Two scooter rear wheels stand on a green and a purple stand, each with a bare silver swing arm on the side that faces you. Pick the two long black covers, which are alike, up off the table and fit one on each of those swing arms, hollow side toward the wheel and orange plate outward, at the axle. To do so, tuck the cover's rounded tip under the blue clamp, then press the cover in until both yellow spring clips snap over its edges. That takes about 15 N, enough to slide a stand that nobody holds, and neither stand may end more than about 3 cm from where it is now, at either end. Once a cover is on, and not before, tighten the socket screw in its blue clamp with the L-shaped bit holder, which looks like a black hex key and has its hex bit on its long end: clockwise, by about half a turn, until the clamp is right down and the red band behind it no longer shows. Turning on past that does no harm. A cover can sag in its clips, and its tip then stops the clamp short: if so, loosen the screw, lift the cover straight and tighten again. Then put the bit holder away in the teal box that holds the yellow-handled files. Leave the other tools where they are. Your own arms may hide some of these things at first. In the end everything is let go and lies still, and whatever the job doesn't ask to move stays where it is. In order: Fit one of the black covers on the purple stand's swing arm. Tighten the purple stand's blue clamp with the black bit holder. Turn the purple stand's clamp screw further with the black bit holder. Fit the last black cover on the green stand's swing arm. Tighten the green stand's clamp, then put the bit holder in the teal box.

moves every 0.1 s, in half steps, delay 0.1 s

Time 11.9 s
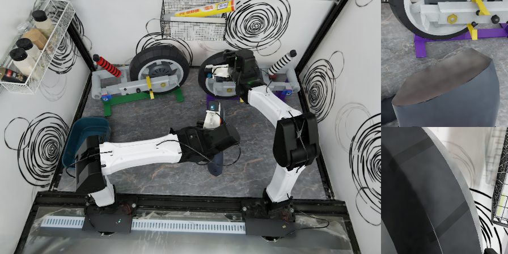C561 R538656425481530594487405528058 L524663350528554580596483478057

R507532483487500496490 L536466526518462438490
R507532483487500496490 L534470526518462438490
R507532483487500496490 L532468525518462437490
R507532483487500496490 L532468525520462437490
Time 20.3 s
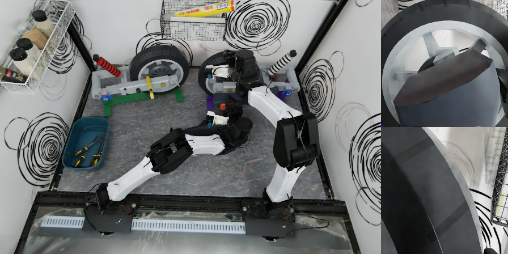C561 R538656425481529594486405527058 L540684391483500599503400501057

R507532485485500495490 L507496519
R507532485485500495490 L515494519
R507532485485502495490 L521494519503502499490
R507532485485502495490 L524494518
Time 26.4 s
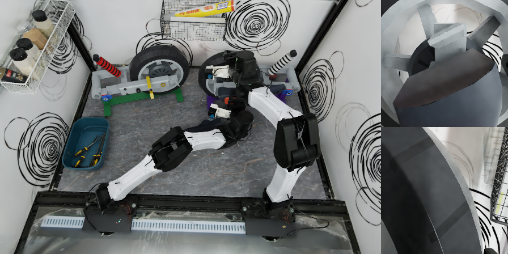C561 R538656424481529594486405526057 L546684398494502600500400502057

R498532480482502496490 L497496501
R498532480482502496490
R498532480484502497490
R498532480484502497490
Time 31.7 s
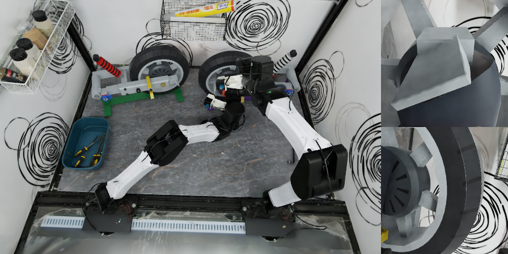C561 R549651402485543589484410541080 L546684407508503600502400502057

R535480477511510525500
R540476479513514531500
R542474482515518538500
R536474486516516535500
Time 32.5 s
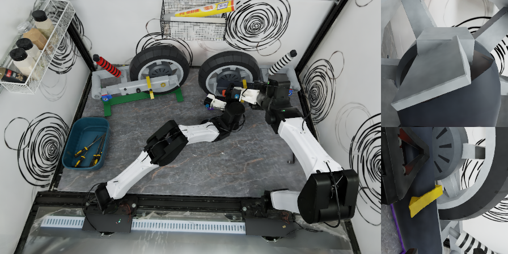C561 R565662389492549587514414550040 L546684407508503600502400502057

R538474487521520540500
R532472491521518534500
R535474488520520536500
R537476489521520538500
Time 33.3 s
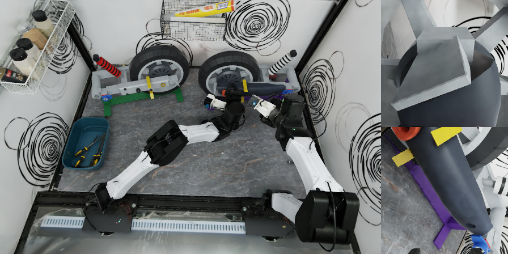C561 R579673377500552586550426545037 L546684407508503600502400502057

R534478492521518532500
R537480491521520534500
R533478494521518528500
R533484490520518530500
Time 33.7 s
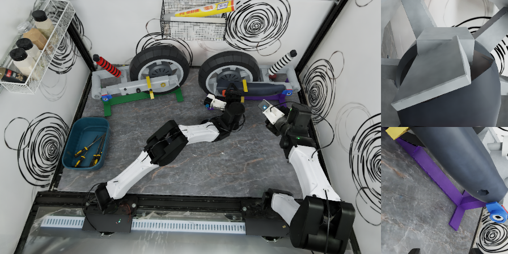C561 R586678370504553585566436538037 L546684407508503600502400502057

R535488488519520531500
R532484493519518525500
R534486492521518528500
R537490489520520530500
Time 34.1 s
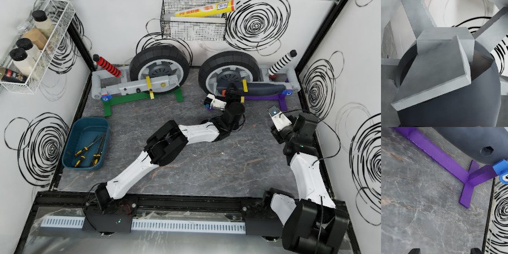C561 R592684364507556583579446530037 L546684407508503600502400502057

R533484494520516523500
R534486492519518525500
R535490488521520528500
R532486493520516521500
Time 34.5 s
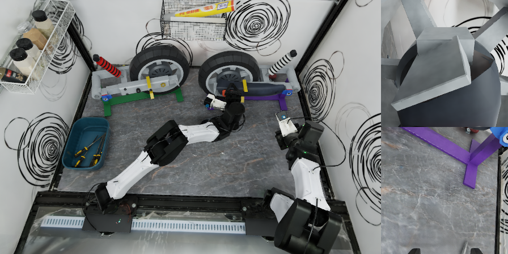C561 R597690358509558581589459519037 L546684407508503600502400502057

R535490490518518523500
R537492489519520525500
R533486496519516519500
R535494490517518520500
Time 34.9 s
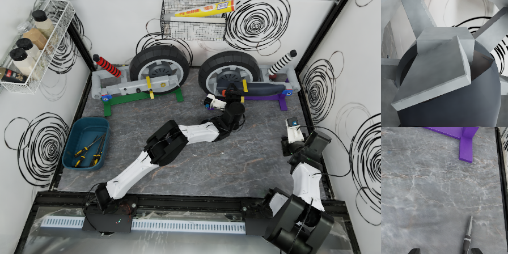C561 R603696352512560579596473506037 L546684407508503600502400502057

R537492491519518521500
R536490493518516516500
R531494495516514516500
R527490500517510514500
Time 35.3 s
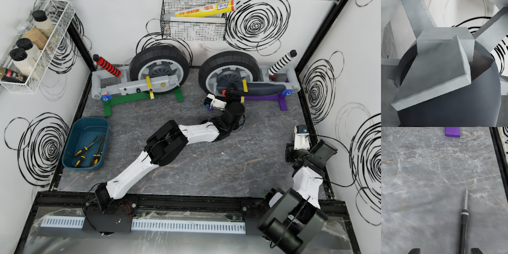C561 R607700346514562577599486493037 L546684407508503600502400502057

R532490500515510511500
R531486502514510509500
R522480511516504503500
R519478512516502501500
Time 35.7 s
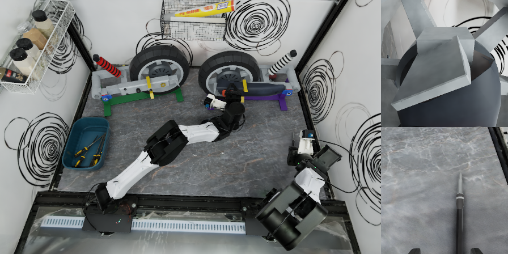C561 R610704342515564576599495485037 L546684407508503600502400502057

R519480512515502500500
R524480510515504499500
R524480510513504498500
R524482510513504498500
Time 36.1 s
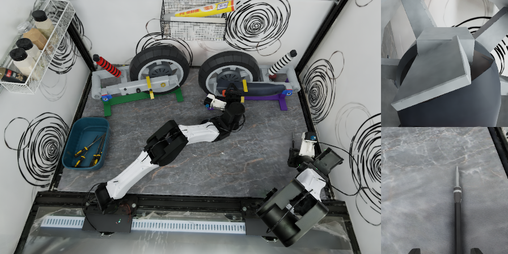C561 R611705340514564575598500481037 L546684407508503600502400502057

R524480512513502498500
R520478515514500496500
R519474519514500494500
R517472520515498492500
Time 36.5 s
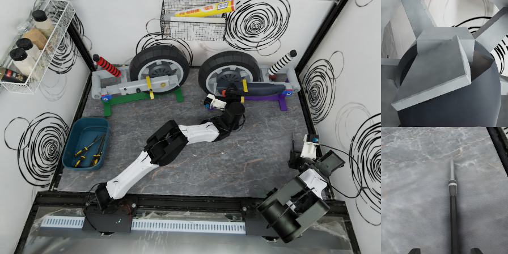C561 R612707339514565574598503478037 L546684407508503600502400502057

R517472520513498492500
R519470521514498490500
R519470521514498490500
R517472518514498490500
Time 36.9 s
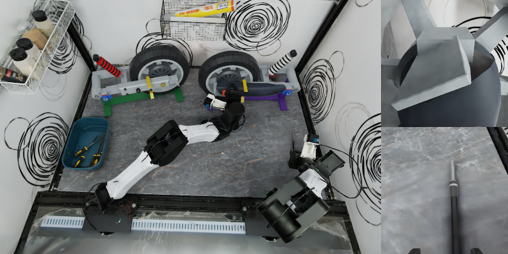C561 R612706339514564575598504478037 L546684407508503600502400502057

R516476516511498491500
R513480511507498492500
R508486507504500495500
R507490504
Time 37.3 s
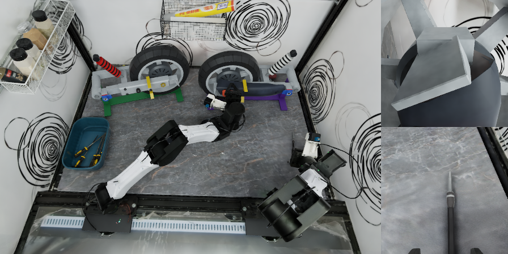C561 R614704341515561578598502479037 L546684407508503600502400502057

R505492504
R505494504
R504494501
hold
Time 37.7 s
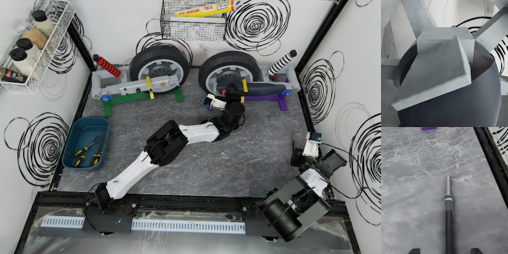C561 R614703342516560579598501479037 L546684407508503600502400502057

hold
hold
hold
hold
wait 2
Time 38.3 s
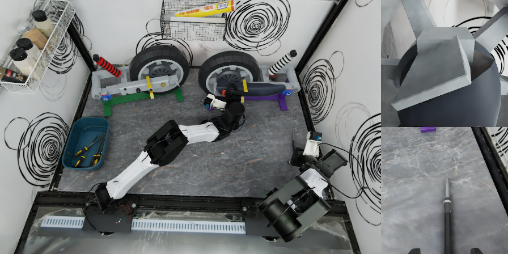C561 R615703342516559579598501479037 L546684407508503600502400502057

hold
hold
hold
hold
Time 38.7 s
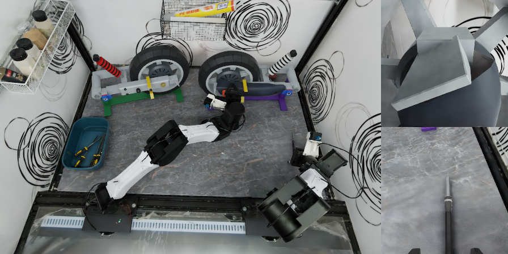C561 R614703342516560579598501479037 L546684407508503600502400502057

R505512510
R508522521
R512538535500498500500
R515546545
R520544548504500495500
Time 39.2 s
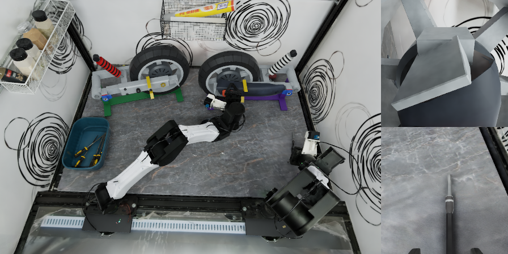C561 R615708344513562577598503480037 L546684407508503600502400502057

R523538545507502492500
R521518534509502490500
R519514525509502490500
R515514519509502492500
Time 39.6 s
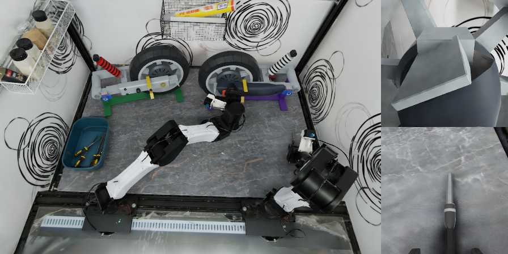C561 R617715350513563577598503481037 L546684407508503600502400502057

R506520514506500496500
R502522507
R500518500
R496520494
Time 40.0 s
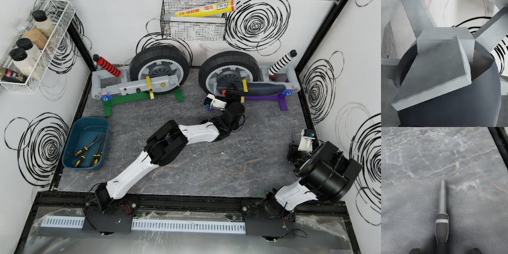C561 R619718352515561578598502480037 L546684407508503600502400502057

R492522491
R489522490
R488526486
R485528482
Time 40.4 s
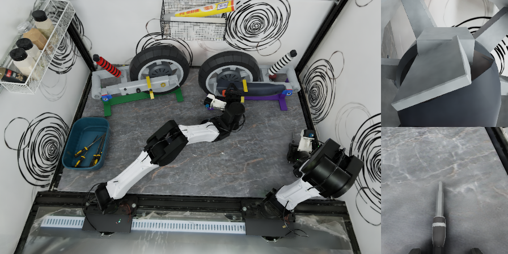C561 R619718353516558580598500481037 L546684407508503600502400502057

R485530482494500504500
R483530480494500506500
R483530480492500506500
R483530480492500506500
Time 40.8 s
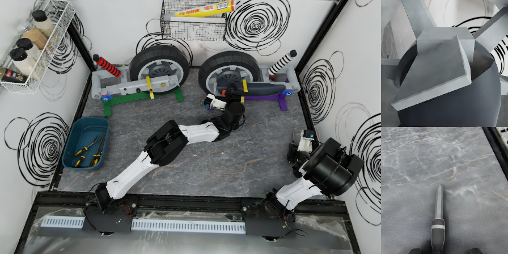C561 R619718353516556581598499481037 L546684407508503600502400502057

R483530480491500508500
R483530480491500508500
R483530480491500508500
R483528480491500508500
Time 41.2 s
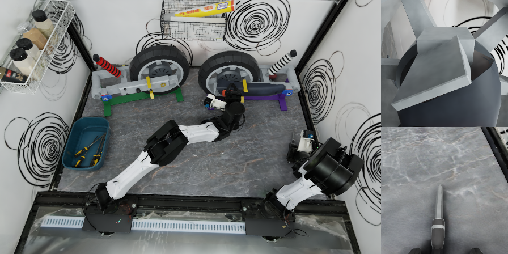C561 R619718353517555582598498481037 L546684407508503600502400502057

R485526482491502508500
R485526482489502509500
R486526485489500509500
R486526485489500509500
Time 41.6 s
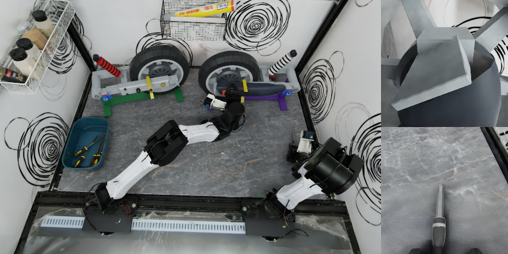C561 R619718353517554582598498481037 L546684407508503600502400502057

R486526485489500509464
R486526485489500509464
R492524485489504507485
R494524486487504506492
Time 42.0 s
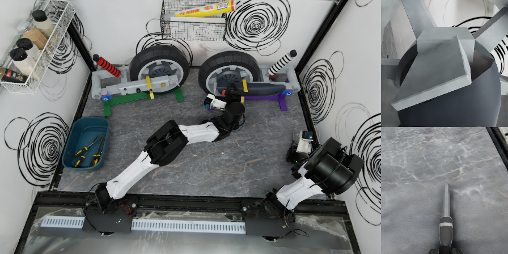C561 R618718353515554583599499483010 L546684407508503600502400502057

R494524486487504506492
R495524484487504506492
R495524484487506506492
R495524484487506506492
R495524484487506506492
R495524484487506506492
R495524484487506506492
R495524484487506506492
R494524486487506506492
R495524484487506506492
R495506484487506506492
R494488486487506506492
R495472490488504498492
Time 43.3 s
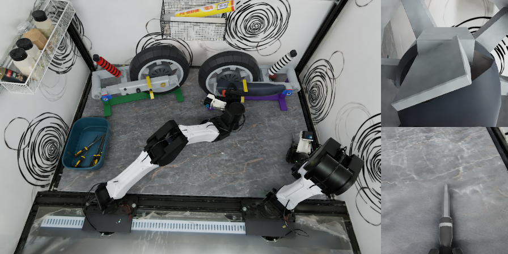C561 R618718352515556582598500483010 L546684407508503600502400502057

R496456501491500489492
R499450516497496472492
R502444532501492458492
R507440542505492445492
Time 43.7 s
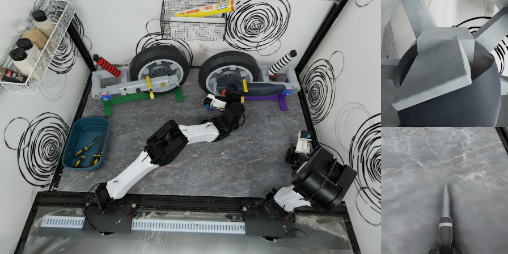C561 R615717349517563576598495482010 L546684407508503600502400502057

R513434546509492438492
R516424549513492433492
R521416553516492430492
R520406555519494426492
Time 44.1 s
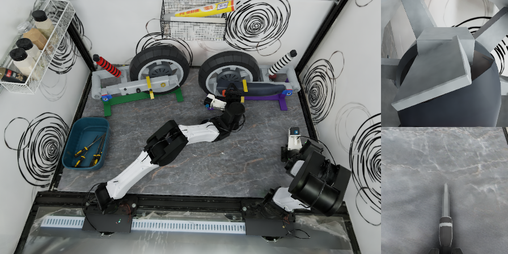C561 R612716352524564573596474491010 L546684407508503600502400502057

R521398559522494425492
R518392561524494426492
R518388561526494426492
R515388559525494428492
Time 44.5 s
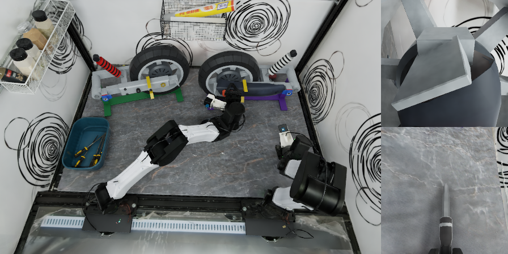C561 R610713356535557574585447500010 L546684407508503600502400502057

R511388556525494430492
R508390555525494430492
R504388554525494430492
R500386552524494432492
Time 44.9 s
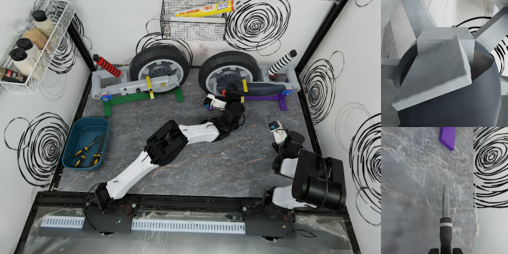C561 R609708360545547576566425507010 L546684407508503600502400502057

R497380554526494433492
R496376553528496433492
R492376552528496433492
R489372553529496436492
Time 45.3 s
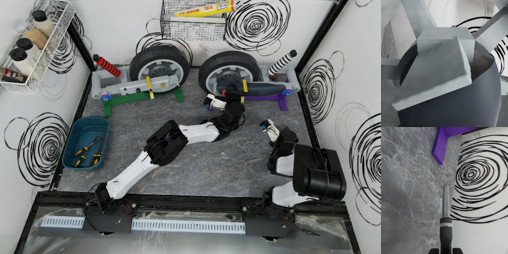C561 R607703364551536578541410515010 L546684407508503600502400502057

R489366553531496436492
R494368557533496441492
R498372560534498448492
R502384553534498460492
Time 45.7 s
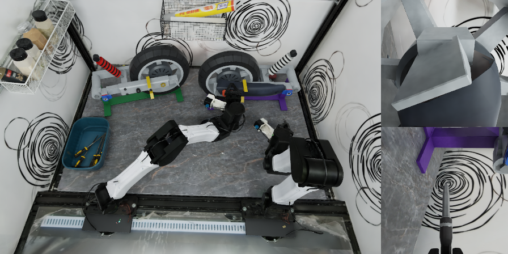C561 R605698369554524581514403520010 L546684407508503600502400502057

R504392547537498470492
R506402542536498478492
R503410537536500486492
R498410531537498491492
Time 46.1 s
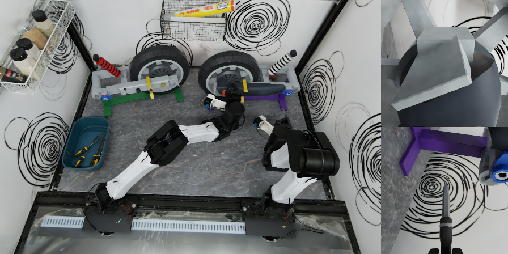C561 R605695373555517582500402521010 L546684407508503600502400502057

R498412525536500493492
R499416523535500495492
R499420523535500496492
R500420521535500496492
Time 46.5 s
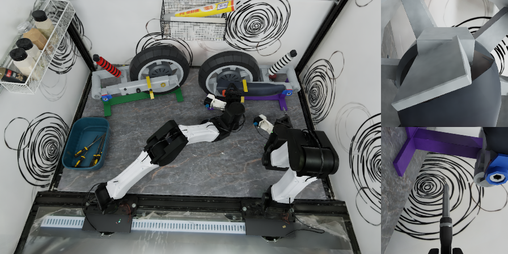C561 R605693374555515582498402519010 L546684407508503600502400502057

R498428518532500498492
R499444510526500498492
R499458504517500499492
R497472501513498500492
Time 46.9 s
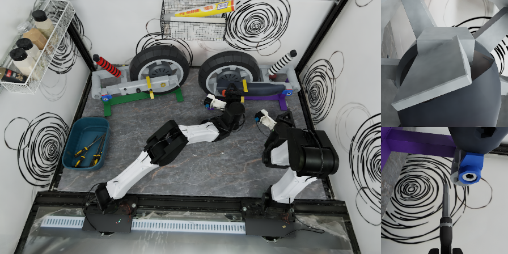C561 R606687376556506583497400509010 L546684407508503600502400502057

R497482501508498501492
R497490501
R497498501
hold
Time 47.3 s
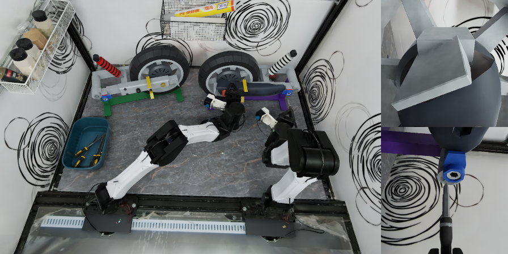C561 R606684377556502583496400505010 L546684407508503600502400502057

hold
hold
R501498504
R501496509
R504494514
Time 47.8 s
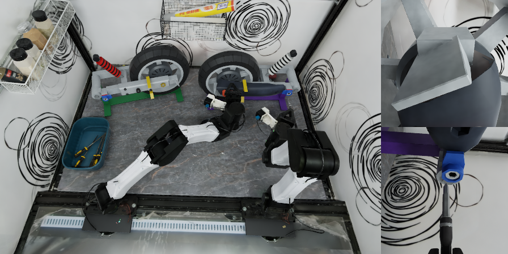C561 R606683377556501583497400504010 L546684407509503600502400502057

R505498516
R508502515
R506504513494498500492
R506506508494498500492
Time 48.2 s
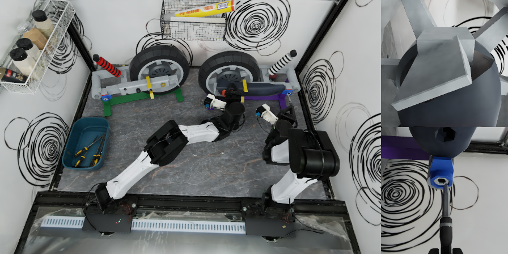C561 R606681379556500583496400502010 L546684407509503600502400502057

R505510504494500500492
R506510502494500500492
R506510502
R506510502
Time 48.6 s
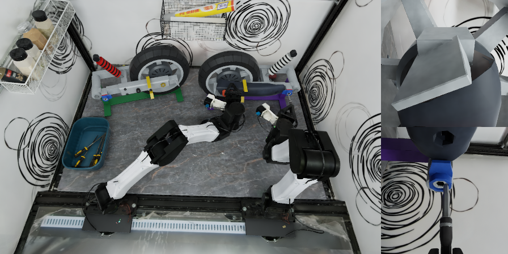C561 R606681380555500584496400502010 L546684407509503600502400502057

R506508502
R504508499
R502506501
hold
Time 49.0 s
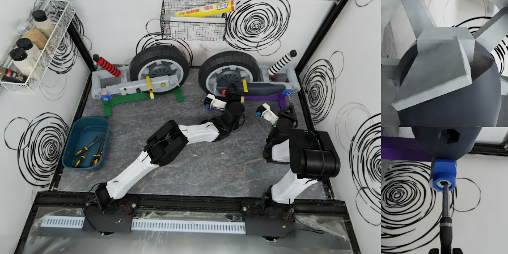C561 R607682380555501583497400504010 L546684407509503600502400502057

hold
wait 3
R503500499
R504500499
R504500499
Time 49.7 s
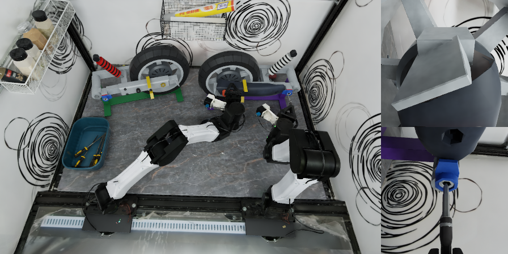C561 R607682380555502583497400505010 L546684407509503600502400502057

R504500501
R503500503
R502500507
R500500506
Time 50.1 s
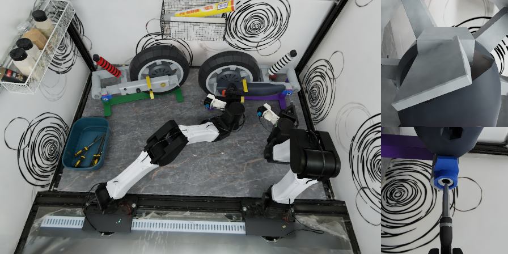C561 R608682380555502583497400504010 L546684407509503600502400502057

R498504506
R499508504
R499510504
R499510502
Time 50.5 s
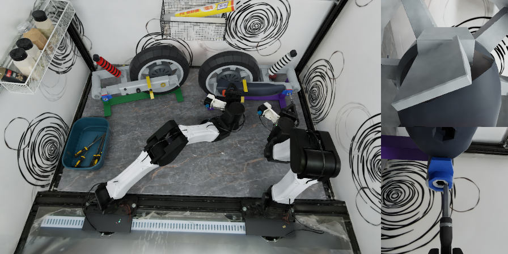C561 R608681381555501583497400503010 L546684407509503600502400502057

R499510502
R497510501
R499510502
R499510502
R499510502
R497506501
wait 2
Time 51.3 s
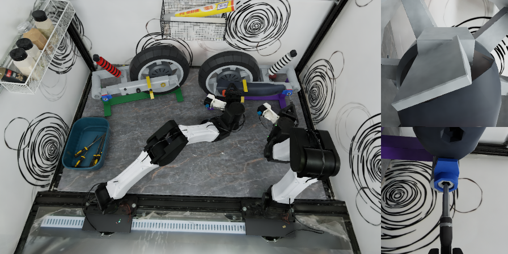C561 R608682381555502583497400505010 L546684407509503600502400502057

hold
R499500502501500503492
R500500506500500506492
R501502509501500511492
R501502509501502515492
R501502504503500518492
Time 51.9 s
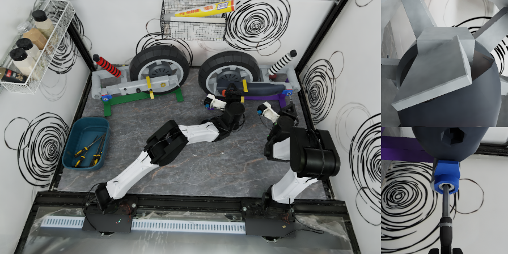C561 R608682382555503583498400505010 L546684407509503600502400502057

R499500502502500521492
R500500500501500523492
R498500499501500523492
R498500499501500523492
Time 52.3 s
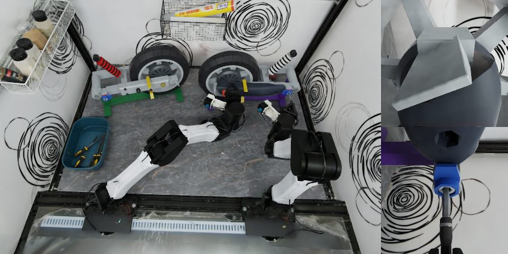C561 R608682383555507583506400505010 L546684407509503600502400502057

R498500499502500521492
R498500499501500517492
R498500499500500513492
R498500499501500509492
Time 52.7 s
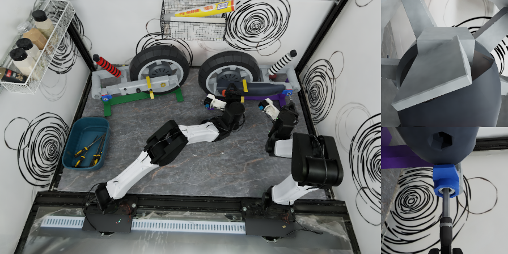C561 R608682383555511583514401504010 L546684407509503600502400502057

R498500499502498507492
hold
hold
hold
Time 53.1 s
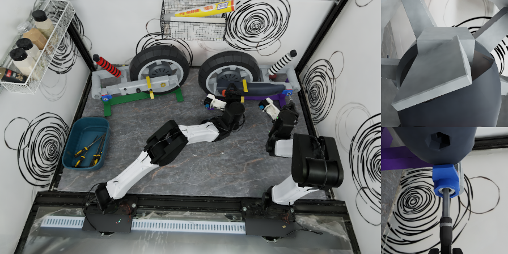C561 R608682383555512583517401504010 L546684407509503600502400502057

hold
hold
hold
hold
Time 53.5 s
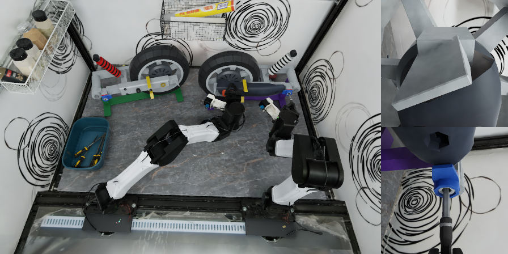C561 R608682383554513583518402504010 L546684407509503600502400502057

R497500501501500511492
R499498502501500523492
R499498504500500538492
R499500504500500546492
R499500504502500553492
